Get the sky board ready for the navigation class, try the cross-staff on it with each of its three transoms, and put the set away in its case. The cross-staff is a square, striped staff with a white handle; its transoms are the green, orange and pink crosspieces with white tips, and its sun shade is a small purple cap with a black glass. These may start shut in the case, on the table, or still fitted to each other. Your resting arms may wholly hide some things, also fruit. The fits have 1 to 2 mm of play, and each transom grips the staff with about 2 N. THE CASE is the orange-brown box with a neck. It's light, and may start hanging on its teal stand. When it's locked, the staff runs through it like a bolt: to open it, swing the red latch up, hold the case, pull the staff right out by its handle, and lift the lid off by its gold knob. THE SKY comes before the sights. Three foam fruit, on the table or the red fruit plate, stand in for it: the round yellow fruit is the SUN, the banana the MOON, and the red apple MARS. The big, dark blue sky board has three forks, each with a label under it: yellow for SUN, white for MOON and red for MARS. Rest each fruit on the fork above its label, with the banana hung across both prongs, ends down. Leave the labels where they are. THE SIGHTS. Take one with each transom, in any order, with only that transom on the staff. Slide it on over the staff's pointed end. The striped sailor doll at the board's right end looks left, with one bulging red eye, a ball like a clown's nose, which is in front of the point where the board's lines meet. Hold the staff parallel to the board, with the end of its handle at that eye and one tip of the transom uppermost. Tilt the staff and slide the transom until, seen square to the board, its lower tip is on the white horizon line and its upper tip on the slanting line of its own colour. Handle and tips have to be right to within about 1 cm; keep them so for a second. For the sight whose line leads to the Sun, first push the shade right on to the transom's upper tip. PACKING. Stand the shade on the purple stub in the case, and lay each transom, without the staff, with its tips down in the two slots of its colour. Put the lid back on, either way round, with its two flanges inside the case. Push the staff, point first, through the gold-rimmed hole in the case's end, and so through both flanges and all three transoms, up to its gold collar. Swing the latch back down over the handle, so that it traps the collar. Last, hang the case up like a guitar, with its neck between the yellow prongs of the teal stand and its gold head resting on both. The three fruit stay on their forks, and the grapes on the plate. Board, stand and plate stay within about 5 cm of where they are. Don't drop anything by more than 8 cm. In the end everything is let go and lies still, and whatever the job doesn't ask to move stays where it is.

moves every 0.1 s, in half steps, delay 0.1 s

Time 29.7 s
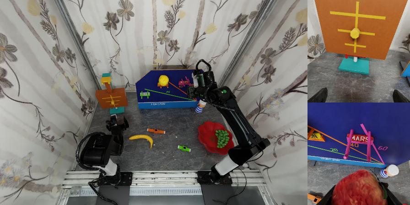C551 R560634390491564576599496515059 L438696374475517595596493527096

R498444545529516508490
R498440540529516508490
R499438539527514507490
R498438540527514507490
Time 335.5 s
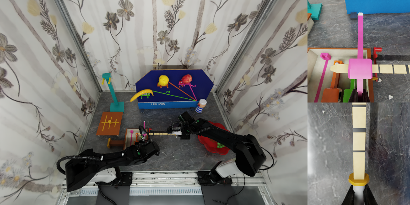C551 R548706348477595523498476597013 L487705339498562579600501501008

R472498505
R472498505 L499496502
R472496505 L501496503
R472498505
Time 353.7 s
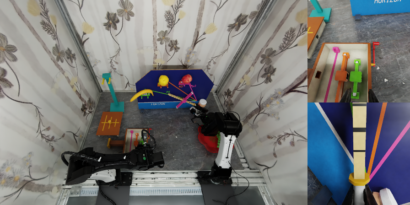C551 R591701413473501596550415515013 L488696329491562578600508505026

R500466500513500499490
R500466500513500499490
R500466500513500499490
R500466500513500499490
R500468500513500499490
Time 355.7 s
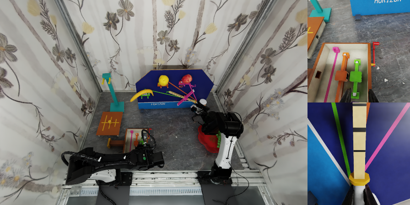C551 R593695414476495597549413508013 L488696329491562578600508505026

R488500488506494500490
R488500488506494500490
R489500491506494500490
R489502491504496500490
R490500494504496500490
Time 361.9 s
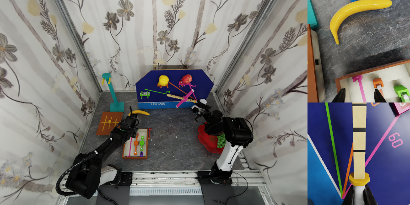C551 R586683405461495592545412515013 L464705360505584553594514469042

R507598488454500500490 L497484596497550492505
R509592489457502499490 L490486591496548494500
R508586490459502500490 L489490584493548495500
R506574492463502500490 L484494580493546495500
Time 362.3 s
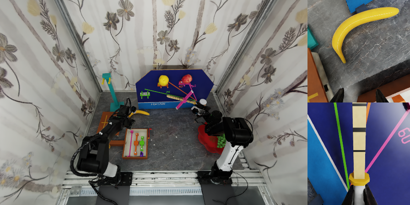C551 R587687404461501592545413520013 L459705375513588546587512452047

R504564495469500502490 L485496572492542494500
R502558496471500501490 L492496549494534493500
R502552496475500503490 L497494538496530494500
R499544497480500502490 L498494532496526494500
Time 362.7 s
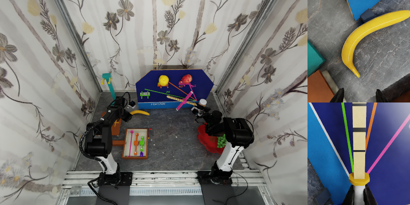C551 R587691404461508592545414526013 L455706385518591538579510439047

R499534497484500502490 L495494537496522494500
R499524497488500502490 L492496534497518492500
R499516497493500501490 L495498526497516492500
R498508499 L498496521498514490500
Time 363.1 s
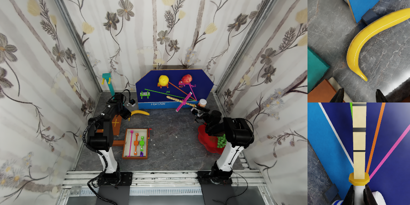C551 R587694403461513591545416531013 L453707390519592533574509433047

L500494520499512491500
L502494520500510489500
L501494522502510490500
L500496522502510490500
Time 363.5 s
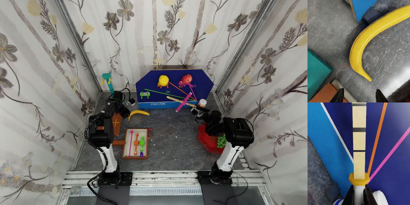C551 R587695403461514591545417532013 L451707392520593529570507429047

L501496518502508490500
L504494512502504490500
L507492509503504488500
L509492510505502489500
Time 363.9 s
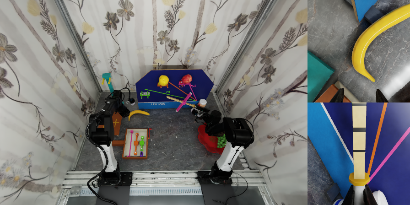C551 R587695403461514591545417532013 L451707393520594528569507428047

L508492512505502489500
L508492512505502489500
L505492513506502492500
L504494510505502493500
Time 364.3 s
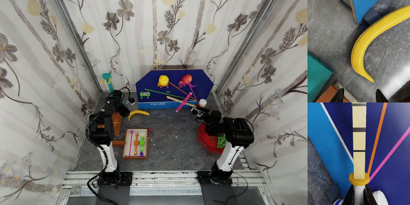C551 R587695403461514591545417532013 L451707394523593528569505428047

L503496508
L504498506
L502498505
hold
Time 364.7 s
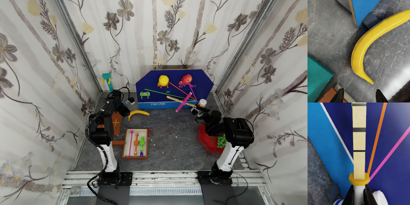C551 R587695403461514591545417532013 L452706394525592529568504427047

hold
hold
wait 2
L504528510502494501500
L509552521504490500500
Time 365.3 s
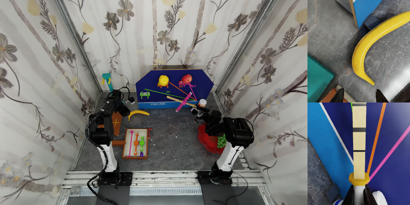C551 R587695403461513591545417531013 L452706395525592530568505427047

L513568525505488498500
L509564515501488498500
L512552514500492500500
L513536516502494501500
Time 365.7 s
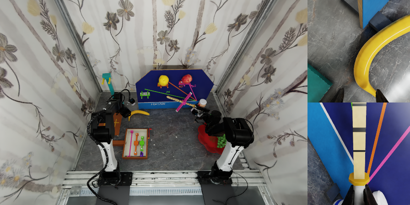C551 R587695403461513591545417531013 L452715398526591533571505430047

L512536514501494503500
L512536507
L509534504498494504500
L508530501
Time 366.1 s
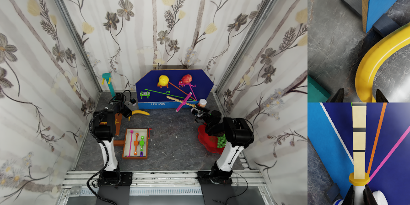C551 R587695403461513591545417531013 L454718401526590535571506430047

L507530499
L505532498497496503500
L506534496495496502500
L505528493495496502500
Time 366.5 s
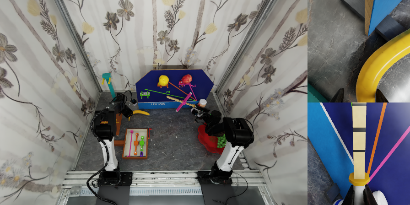C551 R587695403461513591545417531013 L454721403525590536572507431047

L506520492495496502500
L506514492
L505512493
L503512493
L504512491
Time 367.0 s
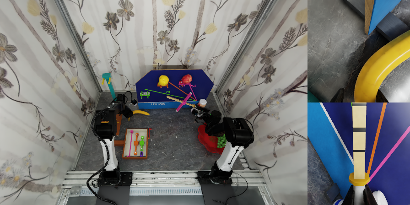C551 R587695403461513591545417531013 L455722403525590535572507431047

L503510493
L501510492
L499508493
L498506495
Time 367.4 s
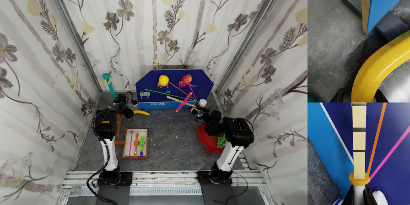C551 R587695403461513591545417531013 L455723402524591534572507431047

hold
hold
hold
L500500500500500500460
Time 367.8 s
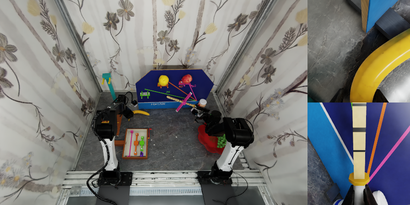C551 R587695403461513591545417531013 L455724402524591534573506432047

L500500500500500500460
L500500500500500500472
L500500500500500500475
L500500500500500500475
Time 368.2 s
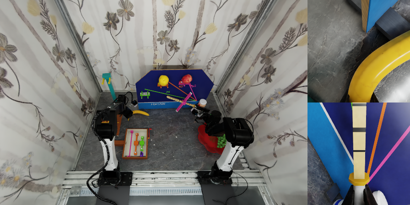C551 R587695403461513591545417531013 L455724402524591534573506432026

L500500500500500500475
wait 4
L495476487
L490452472
L487428458504500500490
L489408450511500500490
L495394455528500501490
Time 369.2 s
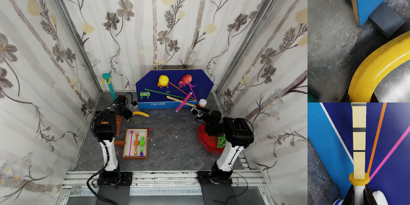C551 R587695403461513591545417531013 L455721396524592532573505432025

L500392463540498502490
L506398470550498504490
L511398483557496504490
L515396495564496503490
